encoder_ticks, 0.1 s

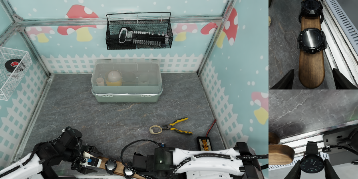R joints 84 61 43 -75 2 97, 22 -172 106, 3 -4 -100, -25 -97 3, 40. L joints -43 46 21 -33 33 59, 82 102 92, -6 -71 -71, -94 27 -20, 70. Camera -120 -71 886, 62 -1 -78, -1 -100 0
2999,2742,2542,1198,2071,3152,40,1558,2569,2290,1667,2428,2720,70

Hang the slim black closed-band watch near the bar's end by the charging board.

2994,2764,2552,1223,2071,3148,34,1532,2602,2259,1762,2403,2682,64
